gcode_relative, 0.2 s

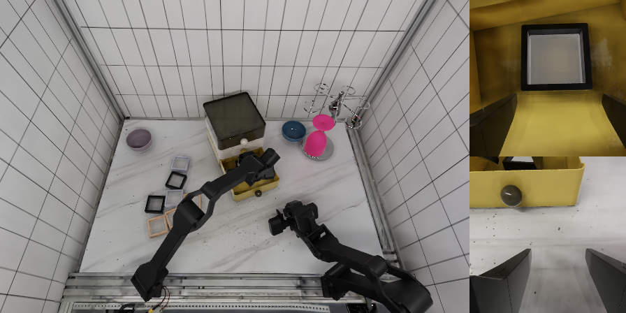R 263 -164 48, 75 31 -59, 37 -93 -2, 50. L 419 -29 42, 47 9 -88, 17 -98 -1, 78. Camera -102 30 992, 54 0 -84, 0 -100 0

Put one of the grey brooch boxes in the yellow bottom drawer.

T1 G91 G1 X0.0 Y0.0 Z0.0 A0.0 B0.0 C0.0 S49.8
T2 G91 G1 X-15.3 Y4.2 Z26.6 A0.2 B0.4 C-0.4 S80.2
